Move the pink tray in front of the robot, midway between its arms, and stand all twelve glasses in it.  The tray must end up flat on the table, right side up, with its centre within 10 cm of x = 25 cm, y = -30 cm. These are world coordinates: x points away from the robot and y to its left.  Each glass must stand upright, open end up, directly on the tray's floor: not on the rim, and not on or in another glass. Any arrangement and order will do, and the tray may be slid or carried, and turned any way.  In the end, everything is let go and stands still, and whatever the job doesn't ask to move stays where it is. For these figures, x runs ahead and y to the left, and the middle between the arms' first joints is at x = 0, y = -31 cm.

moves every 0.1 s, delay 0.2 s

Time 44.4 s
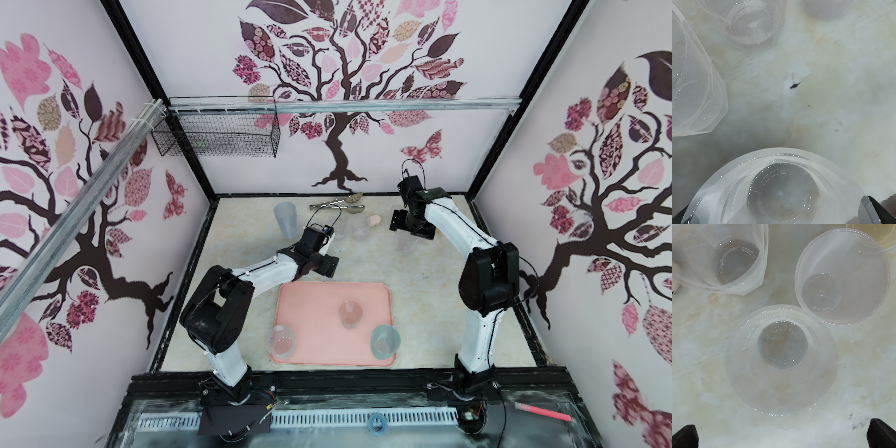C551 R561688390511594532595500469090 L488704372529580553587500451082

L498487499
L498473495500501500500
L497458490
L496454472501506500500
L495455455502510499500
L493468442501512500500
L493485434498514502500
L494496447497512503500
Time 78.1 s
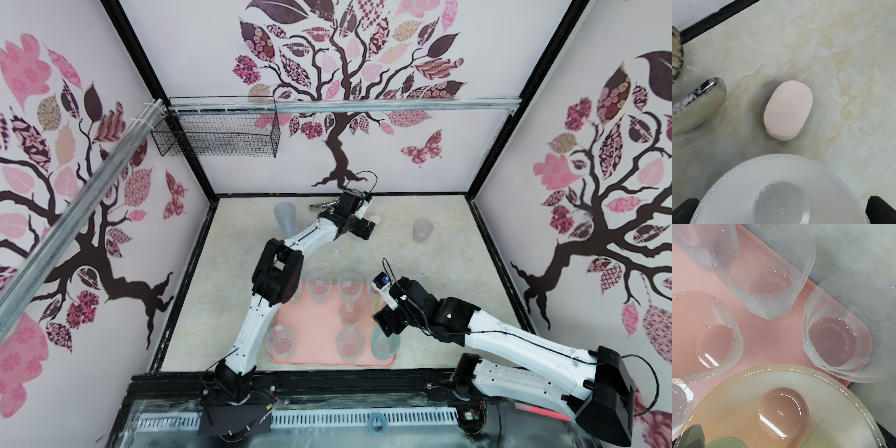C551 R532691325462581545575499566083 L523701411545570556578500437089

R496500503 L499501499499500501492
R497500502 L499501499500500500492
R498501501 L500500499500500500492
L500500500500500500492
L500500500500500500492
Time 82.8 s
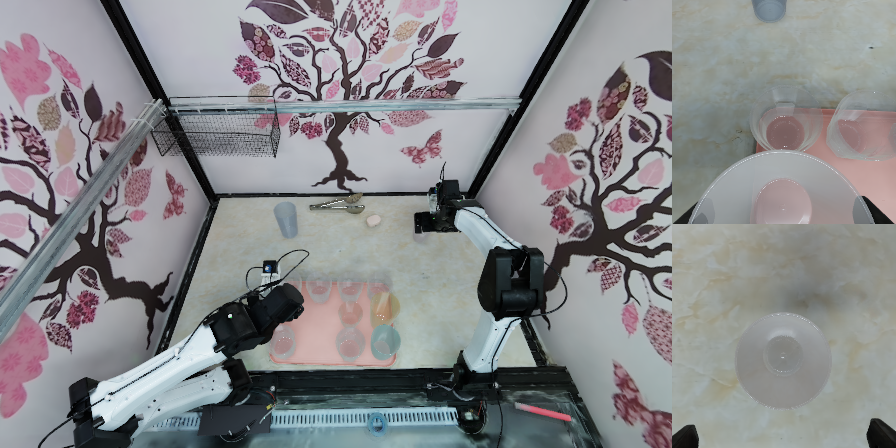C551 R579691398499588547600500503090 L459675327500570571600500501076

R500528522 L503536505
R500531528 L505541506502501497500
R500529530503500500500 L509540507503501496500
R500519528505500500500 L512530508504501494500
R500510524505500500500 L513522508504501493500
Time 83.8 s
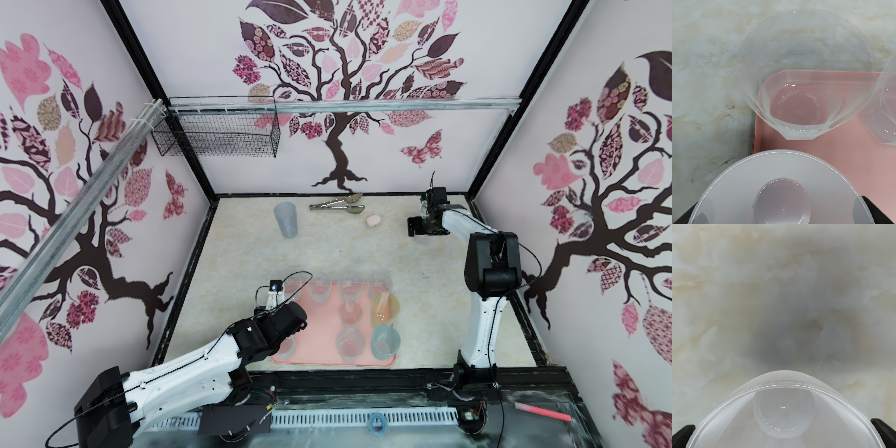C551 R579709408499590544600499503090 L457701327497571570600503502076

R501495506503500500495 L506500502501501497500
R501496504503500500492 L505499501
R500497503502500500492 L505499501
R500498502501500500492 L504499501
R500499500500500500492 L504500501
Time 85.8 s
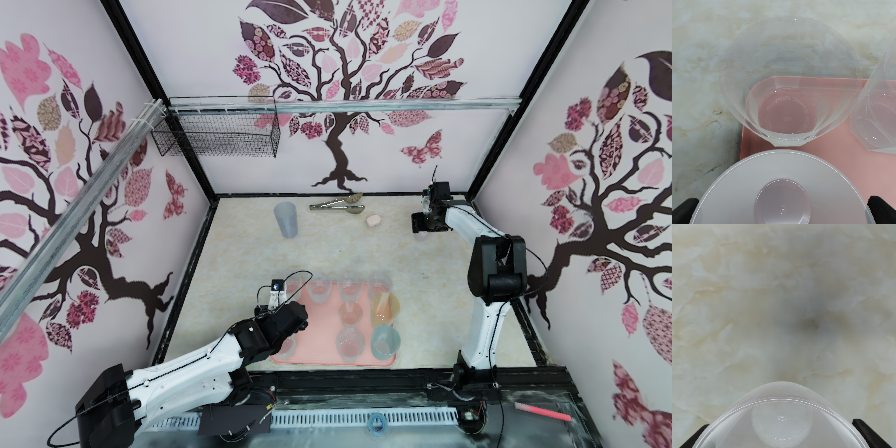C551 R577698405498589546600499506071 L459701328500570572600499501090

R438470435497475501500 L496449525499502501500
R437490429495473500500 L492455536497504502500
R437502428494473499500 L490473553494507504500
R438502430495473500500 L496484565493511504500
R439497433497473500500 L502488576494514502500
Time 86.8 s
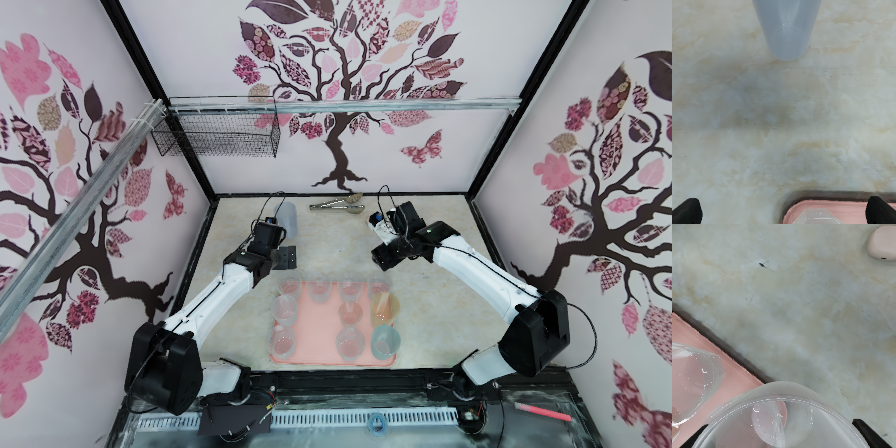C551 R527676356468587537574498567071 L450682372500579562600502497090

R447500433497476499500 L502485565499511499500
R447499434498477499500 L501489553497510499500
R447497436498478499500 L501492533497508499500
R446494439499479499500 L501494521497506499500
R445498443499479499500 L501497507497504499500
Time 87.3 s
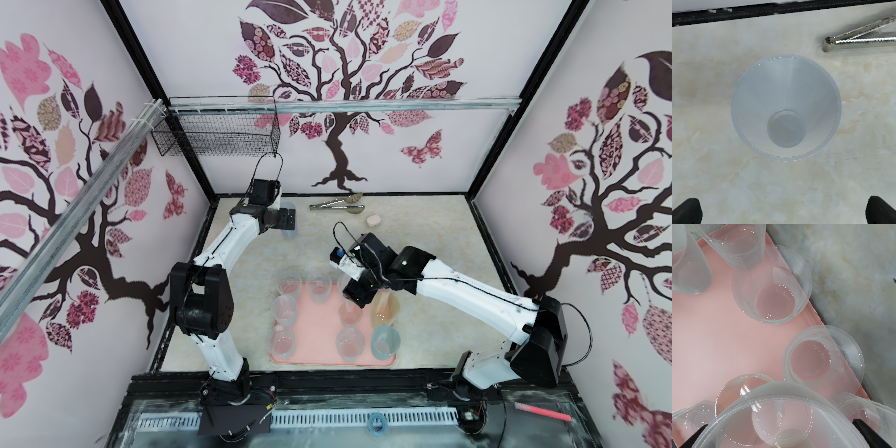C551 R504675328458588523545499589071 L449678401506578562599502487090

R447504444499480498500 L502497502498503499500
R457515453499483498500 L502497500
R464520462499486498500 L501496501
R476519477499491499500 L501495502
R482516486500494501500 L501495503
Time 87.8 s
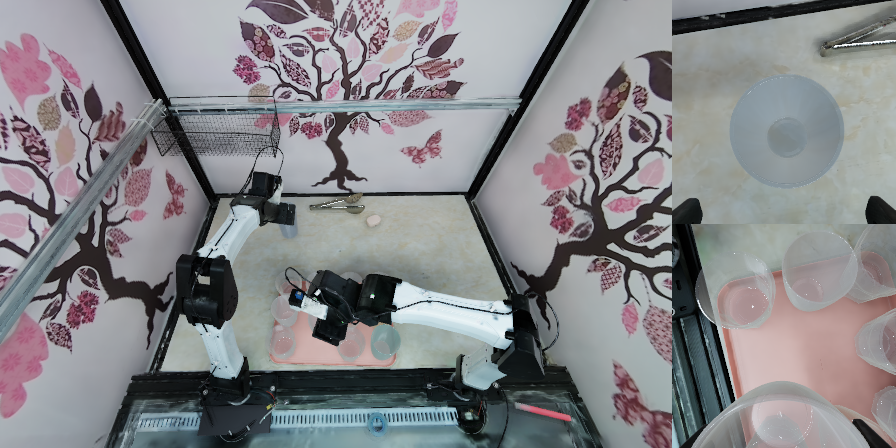C551 R485677306454588510519499598071 L449678402508580559599502484090

R488508493500496502500 L501495503
R492505495 L500498502
R496507494
R497508494
R498508494
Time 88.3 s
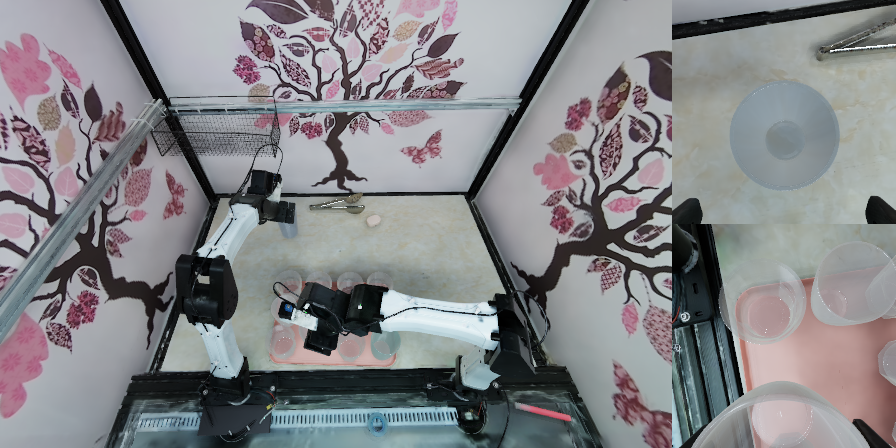C551 R481679304453588509517499599071 L449677403509580560599501484090

R498508494
R499508494
R499507496
R500504498
hold
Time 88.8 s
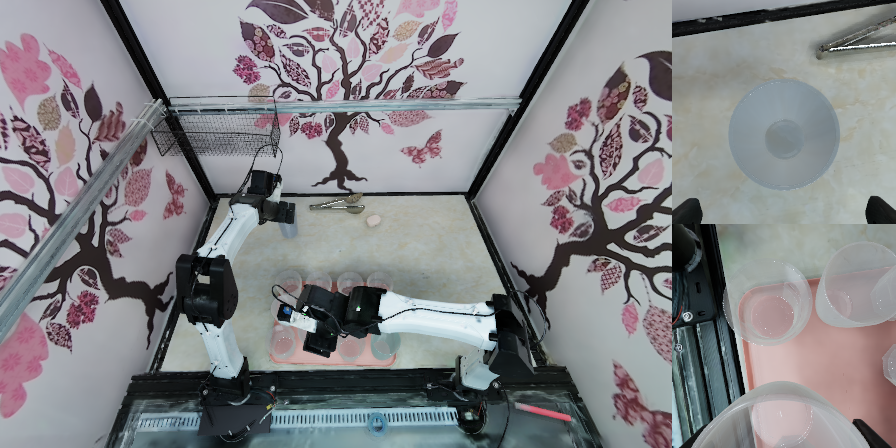C551 R481680303453588508515499599071 L449677403510580559599500484090

hold
hold
hold
R500505500 L501504504
R500511500 L502508509
R500526500 L504518518
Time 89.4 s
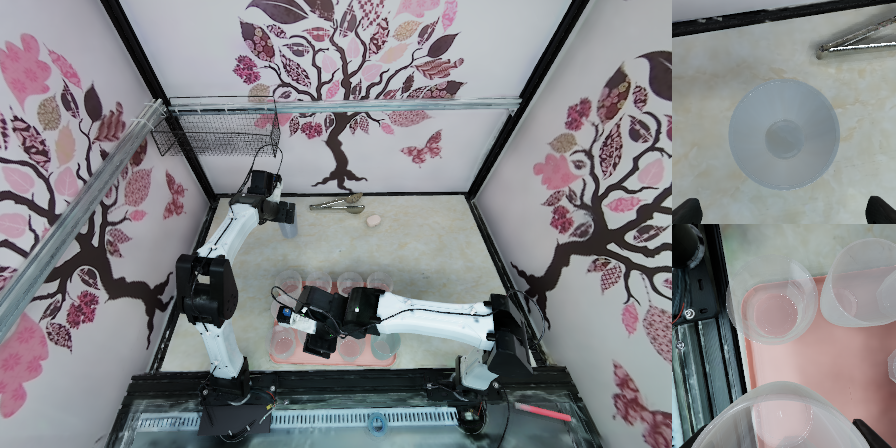C551 R480681303453588507514500599071 L449677403510580559599500484090

R499536501 L505525526
R498544501 L506528530
R494544502 L506527532
R491534503501501504500 L506518527504499499500
R489525504501501505500 L505509522505499499500
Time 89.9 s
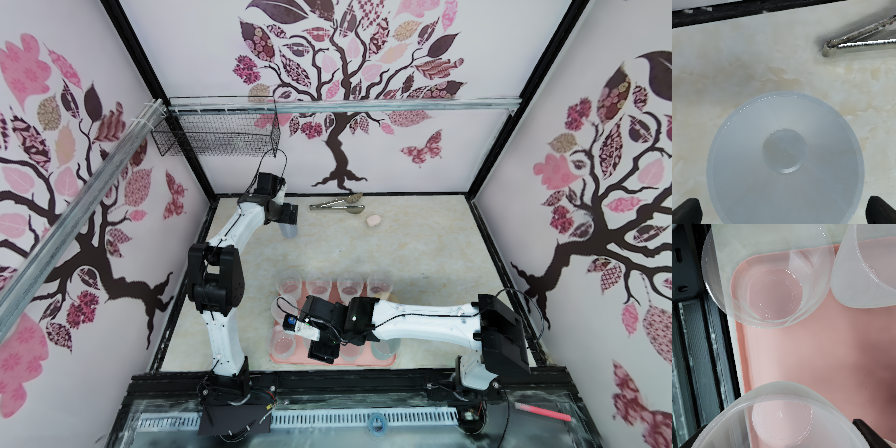C551 R483695302457590506514500599071 L450688409509582556599500484090

R489514504502501505500 L504500514505499499500
R491510503501501504500 L503495510504499499500
R493505502501501503500 L503494508504499499500
R496502502 L503496506503499500500
R497500501 L502499504502499500495
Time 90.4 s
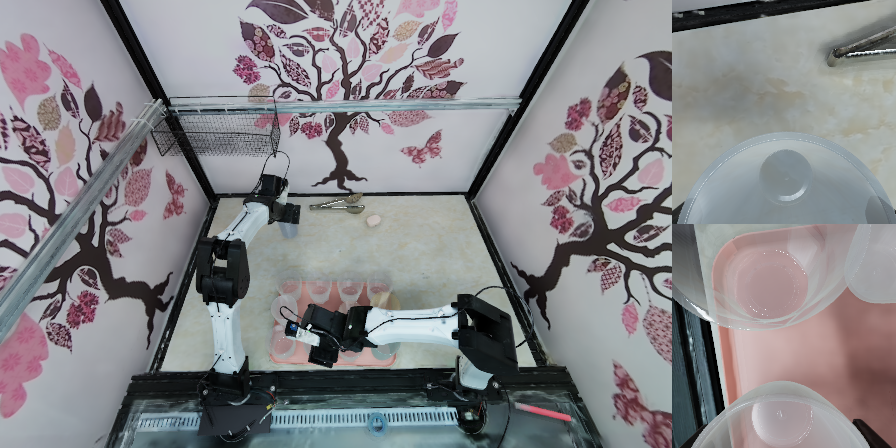C551 R482705302455589507514500599071 L451692414509581557599500483090

R498500501 L502499503502499500495
L502499503502499500492
L501499502501499500492
L500500501500499500492
L500501501500500500492
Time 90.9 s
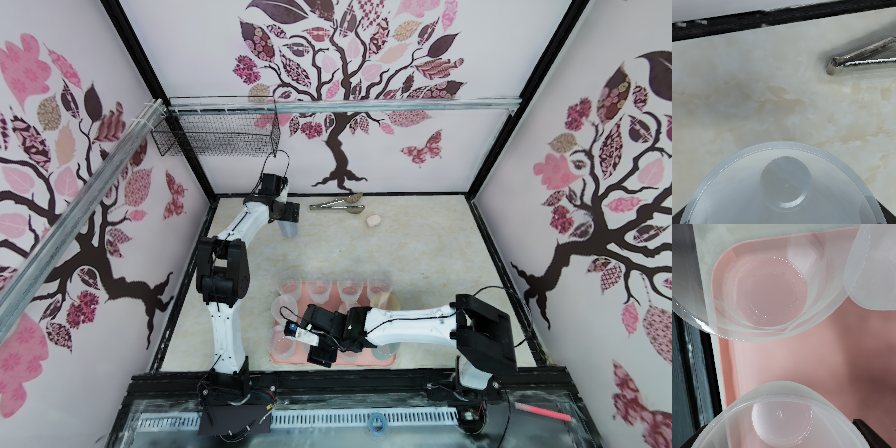C551 R481705303453588507514500599071 L451691416510580559599500484083

L500501501500500500495
L500500500500500500495
L500501500500500500506
hold
R500500501500500500519 L501494498
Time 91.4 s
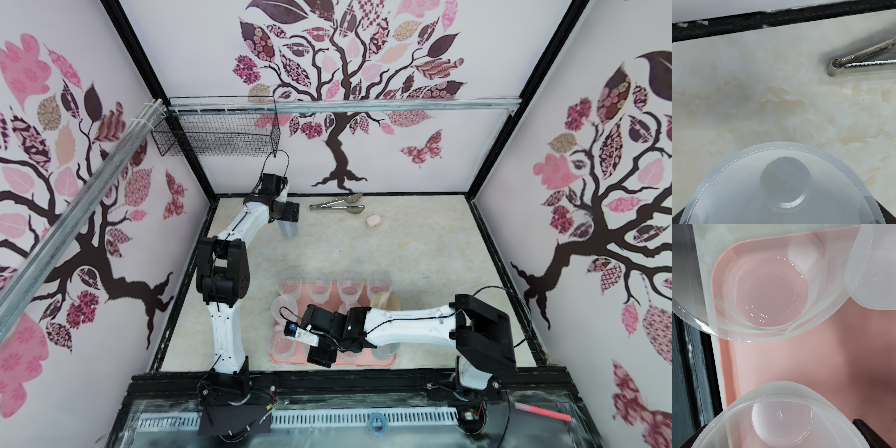C551 R481706303453588507515500599071 L451691416509580559599500484083

R500500501500500500519 L502488496500501500500
R500494500500500500513 L504469488500503500500
R501488500 L507451481500504500500
R503470501 L512432465501508500500
R504451502500501500500 L518415450502511500500
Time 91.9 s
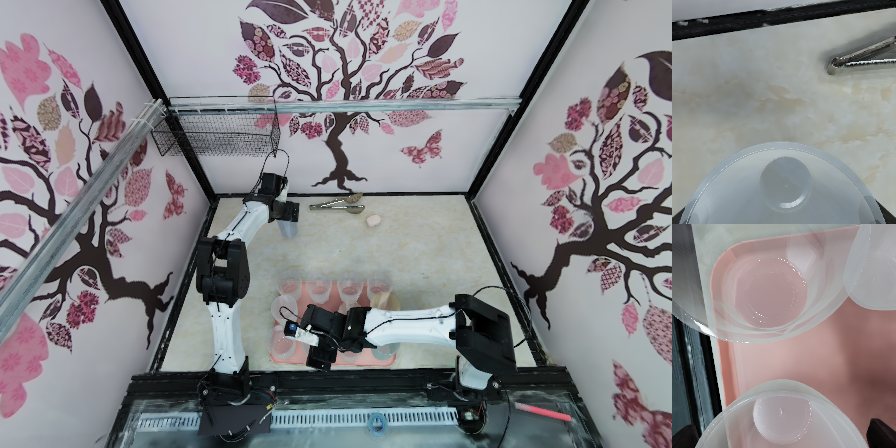C551 R481706303454588507515500599090 L451690415509581557599500484083

R514430506501505502500 L524415430503516500500
R526417509501509503500 L529425418503519499500
R550426514501516503500 L531454407501522499500
R566441521500522502500 L531482402498523500500
R582466526500527500500 L531498403497523500500
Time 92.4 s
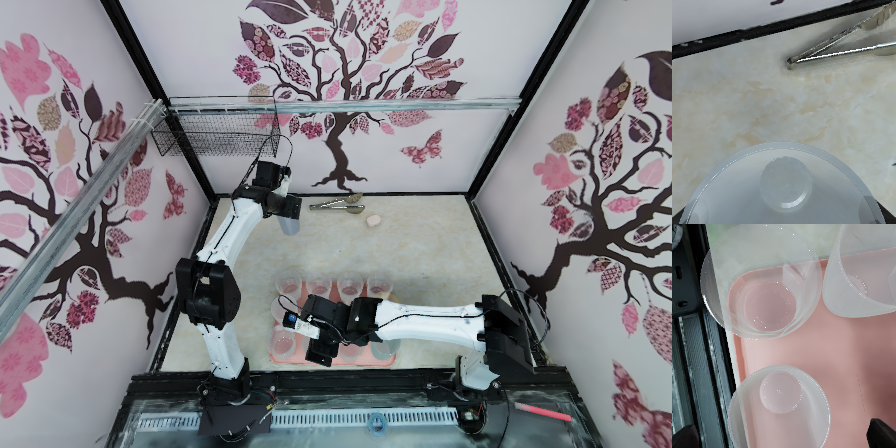C551 R483688304451587510519500598090 L459666398516579560596501472083

R590486527500530499500 L531499406498523500500
R591499526500531499500 L531495408500523499500
R589500527501532500500 L530492409501522498500
R586498528502532502500 L528494410500522498500
R585498528502532502500 L526498411499521499500
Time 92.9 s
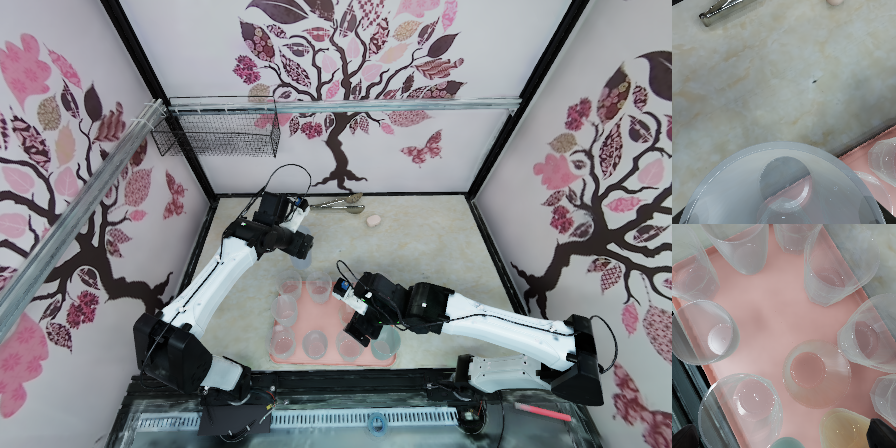C551 R512675315454584528551500586090 L472664362531580551585501447083

R585500526503531502500 L521501422498517499500
R584501524503530501500 L515503432498513500500
R580502522503527500500 L505504453498507501500
R575501520502524500500 L500504468498504501500
R569502518502521500500 L495504482
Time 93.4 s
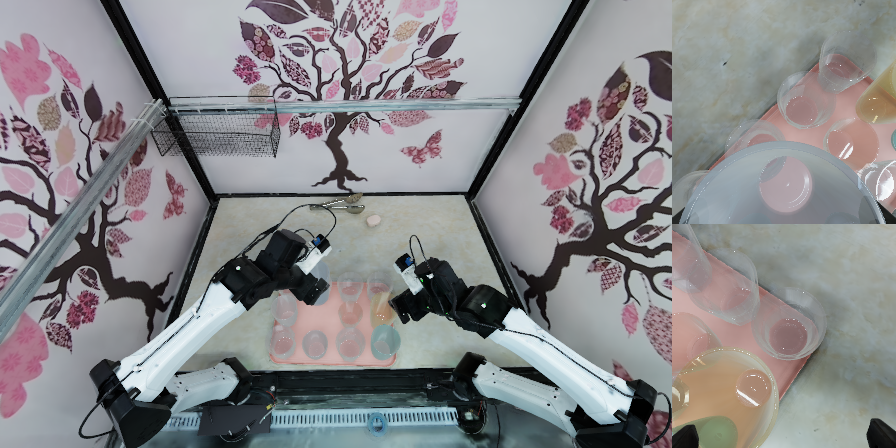C551 R550674331470579553587500548090 L486662330546579541566501425083

R563502516502518500500 L493505489
R552501513502514500500 L493504491
R543498513504511500500 L493503492
R527496511505505500500 L494502492
R517496509504502501500 L494502492
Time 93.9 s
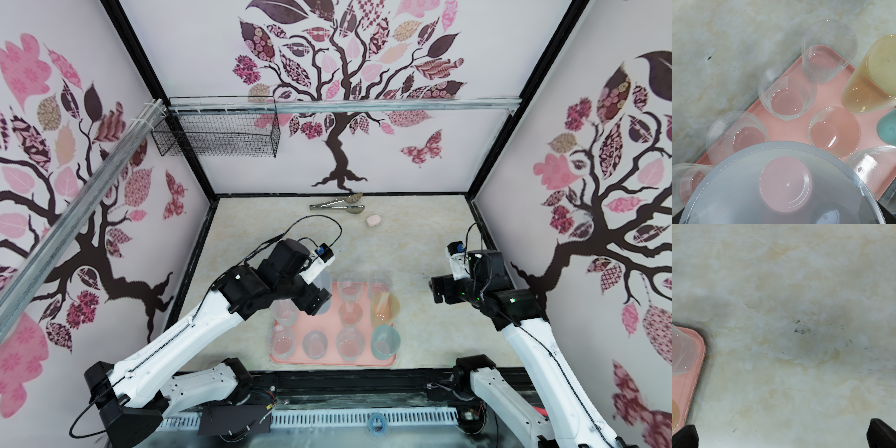C551 R579675339492579561599499514090 L487662328546579540566500425083

R506497506503499501500 L495501493
R501497504503498501500 L497501496
R498496503503497500500 L499502498
R498496502503497500500 L500502499
R498496501502497500500
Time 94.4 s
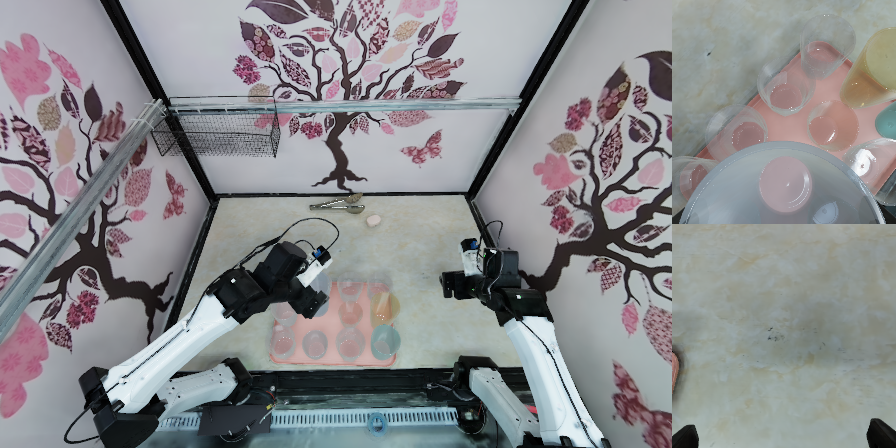C551 R583675341494578563599499510090 L485662326546579540566500425083

R498496501502498501500
R499497501
R499497501
hold
hold
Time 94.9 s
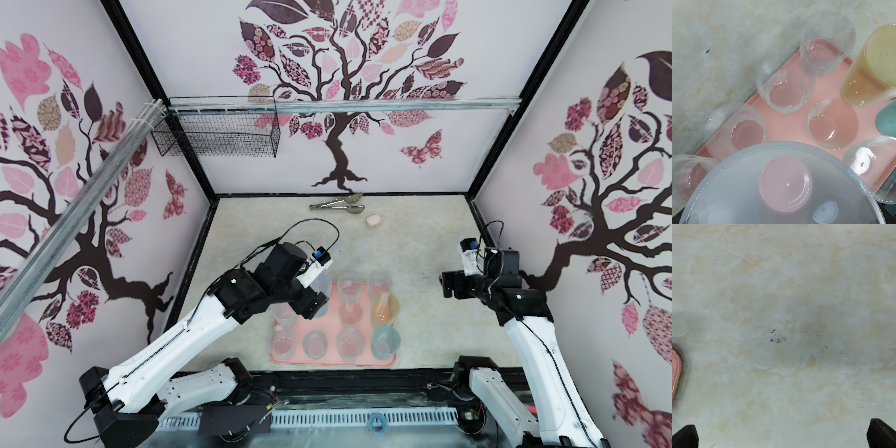C551 R583675341493577563599499512090 L485663326546580540566500424083

hold
hold
L500506500
L500512499
L499528498
L501538499
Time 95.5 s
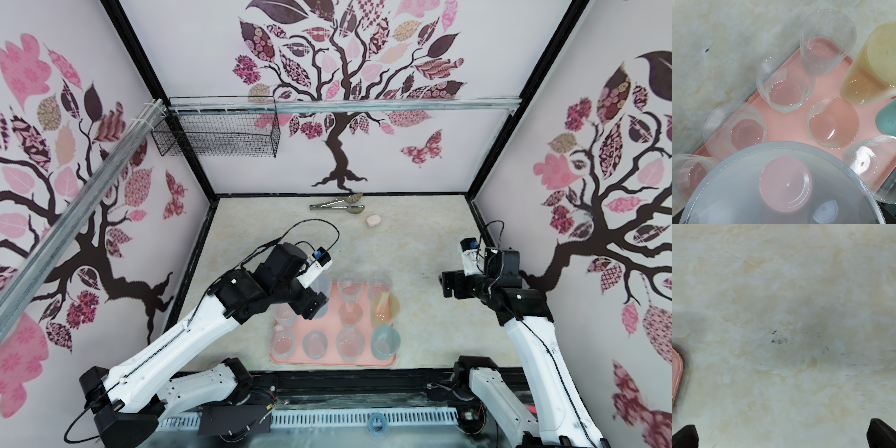C551 R582675341492577564599500513090 L485664325545580539566500424083

L503544502503500497500
L506543506504500496500
L509531509505500495500
L511520511506500494500
L511510511506500494500
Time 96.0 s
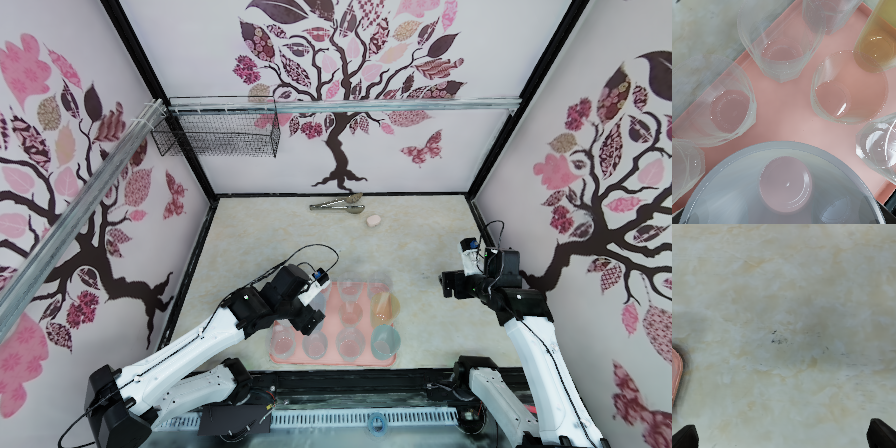C551 R582675341492577564599500513090 L482687322541584535565499424083

L510507510505500495500
L508502508504500496500
L507499507503500497500
L505499505502500498500
L504499504
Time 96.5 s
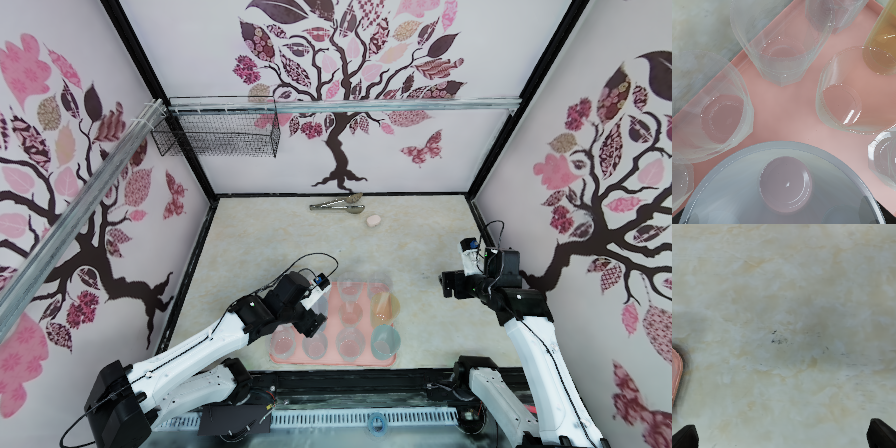C551 R582675341492577564599500513090 L483691324545581538565500424083

L504499504
L503500503
L503500503501499499514
L502500502501499499508
L501500501501500499506
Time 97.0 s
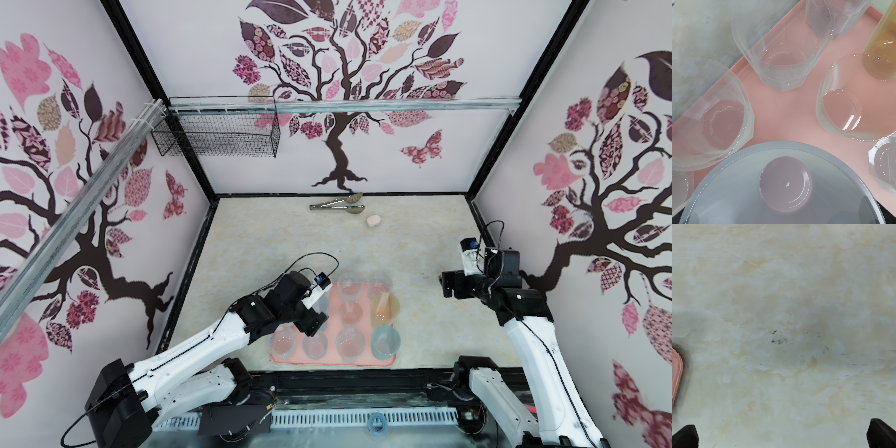C551 R582675341492577564599500513090 L484691324545580539565500424083

L499502500
L497503499
L497502498
L498495498
L498489498
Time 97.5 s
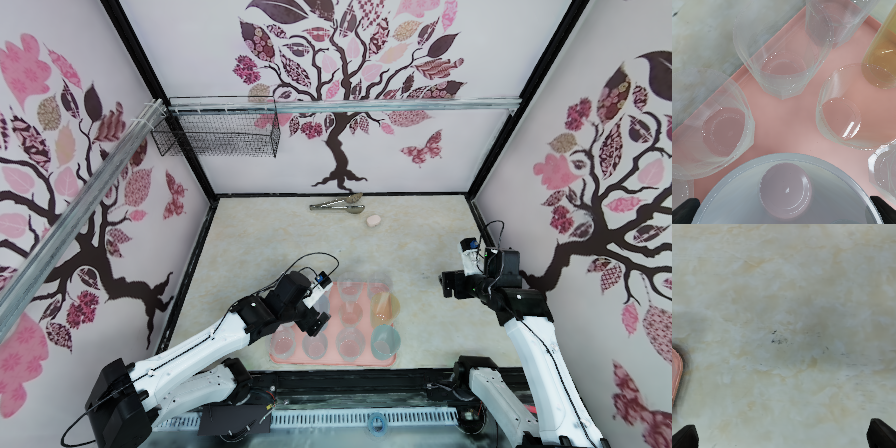C551 R582675341492577564599500513090 L485690325547579540565500424090

L497472498
L497454499
L489451502500496500500
L477460502500492501500
L451481505498483502500
L435493508498476502500
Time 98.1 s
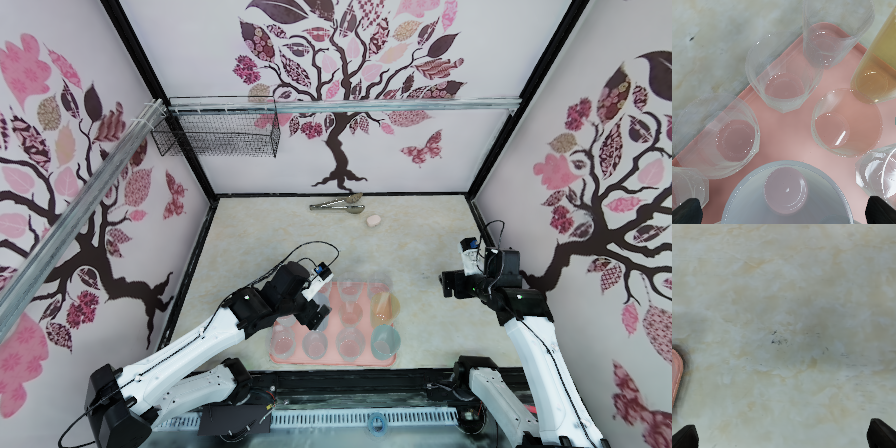C551 R582674341492577564599500513090 L485678326547577542566500425090

L421498513498469501500
L416504513498467501500
L416508512497467502500
L421508511497470502500
L436506507498477501500
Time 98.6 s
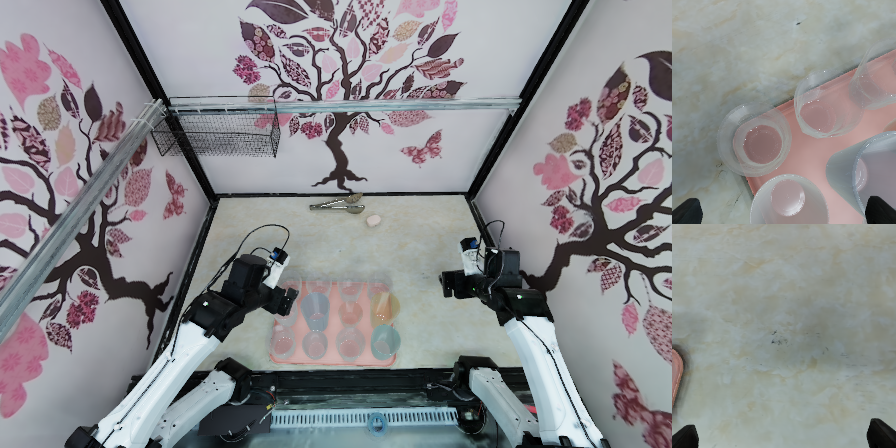C551 R582674341492577564599500513090 L457673333528575559590500457090

L448505506498482500500
L468504503499490500500
L480502502499495499500
L493500501
hold
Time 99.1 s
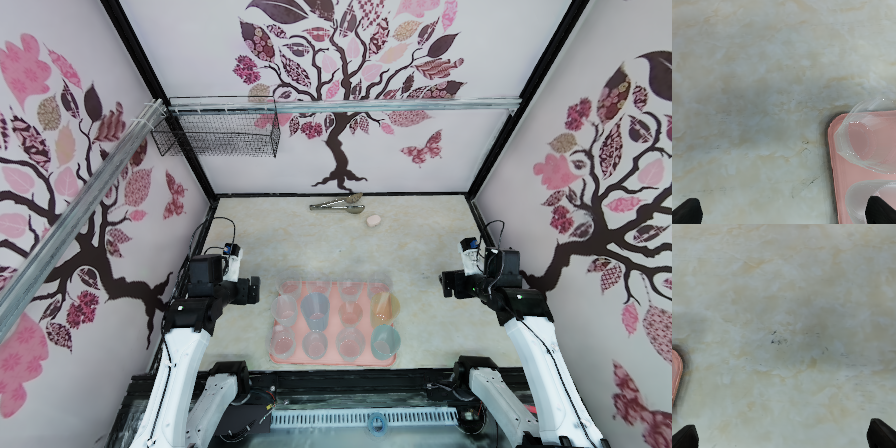C551 R583674341492577564599500513090 L431674337504576565600502493090

L503499501
L503498500
L502498500
L501498500
L501499500
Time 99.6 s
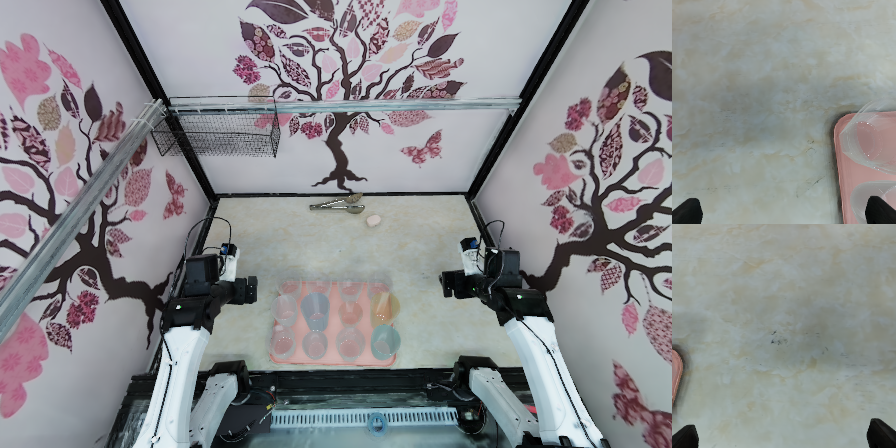C551 R583674341492577564599500513090 L430675337504576565600501492090

hold
hold
hold
hold
hold
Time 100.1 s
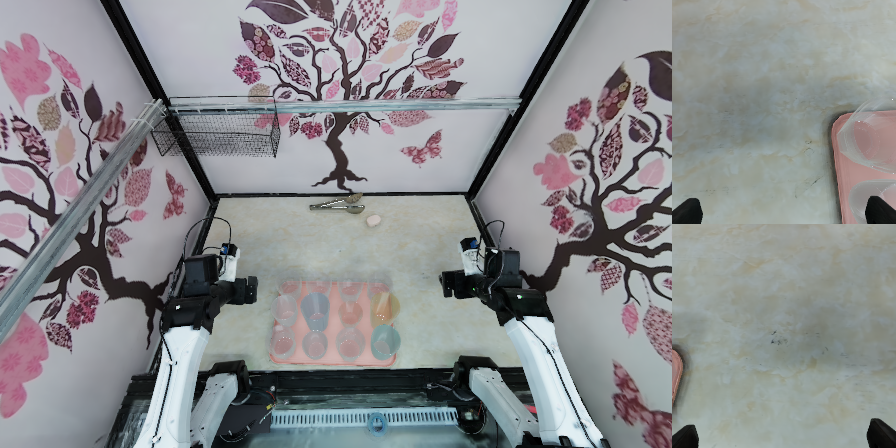C551 R583674341492577564599500513090 L430675337505576565600500491090

hold
hold
hold
hold
hold
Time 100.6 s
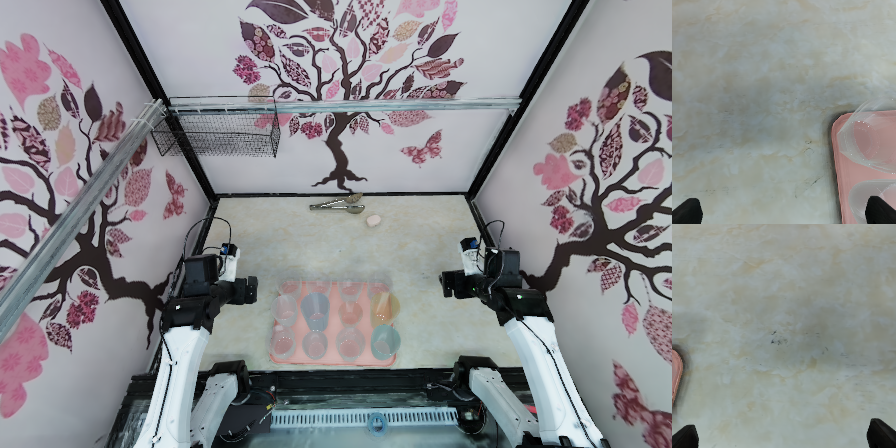C551 R583674341492577564599500513090 L430675337505576565600500491090

hold
hold
hold
hold
hold
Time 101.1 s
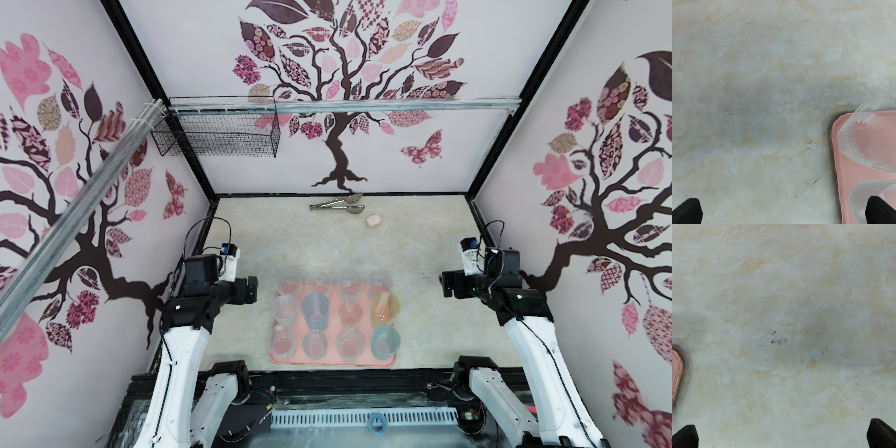C551 R583674341492577564599500513090 L430675337505576565600500491090

done
